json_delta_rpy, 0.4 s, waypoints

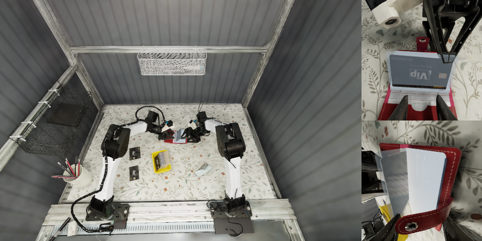R 407 -94 31, 1 71 -70, -2 -70 -71, 54. L 442 -10 28, -4 -85 -53, -100 2 4, 38. Camera -124 -59 886, 63 -1 -78, -2 -100 -1

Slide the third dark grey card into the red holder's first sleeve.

{"right": {"position": {"x": -5.5, "y": 1.8, "z": -0.8}, "rotation": {"roll": -5.0, "pitch": 1.0, "yaw": -0.3}, "grip": 0.67}, "left": {"position": {"x": -10.0, "y": 55.4, "z": 41.4}, "rotation": {"roll": 4.4, "pitch": -0.8, "yaw": 2.5}, "grip": 0.62}}
